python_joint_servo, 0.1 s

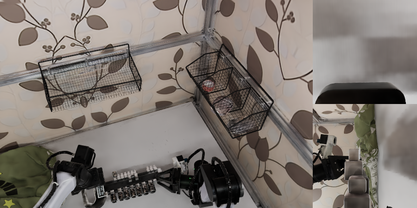R joints -11 106 21 69 -69 76, 325 -206 93, 51 85 -9, -7 -7 -100, 40. L joints -33 117 100 -54 0 -29, 396 54 103, 26 -14 -95, -7 -99 13, 84. Camera -200 -15 1162, 63 -22 -74, -35 -94 -1
right.servo_j([-0.189, 1.856, 0.366, 1.203, -1.202, 1.322])
right.gripper.move(0.040)
left.servo_j([-0.571, 2.048, 1.740, -0.950, -0.008, -0.514])
left.gripper.move(0.084)

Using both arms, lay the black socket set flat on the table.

right.servo_j([-0.196, 1.865, 0.367, 1.202, -1.227, 1.297])
right.gripper.move(0.000)
left.servo_j([-0.569, 2.047, 1.728, -0.978, -0.006, -0.513])
left.gripper.move(0.043)
